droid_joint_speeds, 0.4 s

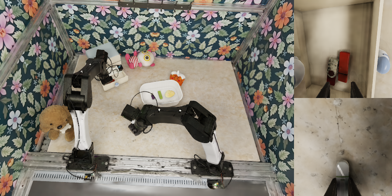R joints 66 117 80 -39 6 20, 192 77 14, 17 16 -97, 71 -71 0, 14. L joints -2 122 94 -40 2 57, 494 282 53, 35 -4 -94, -82 -50 -29, 30. Camera -197 30 944, 54 0 -84, 4 -100 2

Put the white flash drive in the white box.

[-0.25, -0.11, 0.23, -0.27, -0.01, -0.15, 1.00, -0.08, -0.30, -0.27, 0.15, 0.00, -0.79, 0.62]
